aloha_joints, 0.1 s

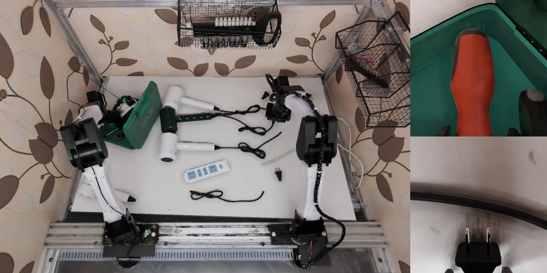R joints 4 133 106 -53 3 16, 488 -281 19, 17 -4 -98, -22 -98 0, 32. L joints 19 136 99 -38 44 70, 503 358 21, 41 -59 -70, -83 -55 -2, 41. Camera -91 20 946, 47 1 -88, 0 -100 -2
[0.323, 2.371, 1.728, -0.662, 0.766, 1.221, 0.44, 0.068, 2.325, 1.858, -0.929, 0.050, 0.284, 0.35]

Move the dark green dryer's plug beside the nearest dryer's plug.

[0.322, 2.364, 1.726, -0.664, 0.768, 1.217, 0.45, 0.065, 2.333, 1.858, -0.922, 0.047, 0.276, 0.34]
